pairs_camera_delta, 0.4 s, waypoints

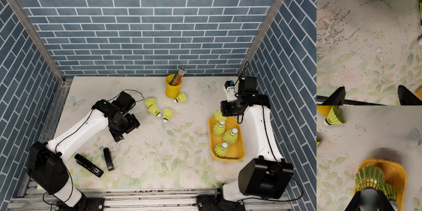R 307 20 857, -7 13 99, 99 -9 8, 25. L -133 120 860, 19 44 88, 81 -58 11, 75. Camera 926, 1 -57 -82

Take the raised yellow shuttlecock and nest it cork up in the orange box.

R: position x=+13 y=+3 z=+5 rotation rx=-5.9 ry=+2.5 rz=+2.9 grip=-7 | L: position x=-17 y=-7 z=+4 rotation rx=+5.4 ry=-2.6 rz=+2.2 grip=-1
